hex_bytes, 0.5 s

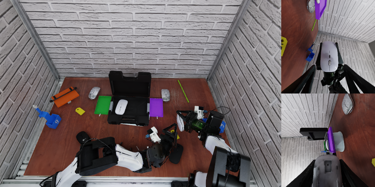R 216 726 441, -72 23 66, 18 97 -14, 56. L 182 723 356, 57 -1 82, -19 -97 12, 72. Camera 881, 1 77 63, 100 -2 0

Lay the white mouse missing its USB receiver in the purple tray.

80080080080080080082F7F68008E47FA7FD7F9341
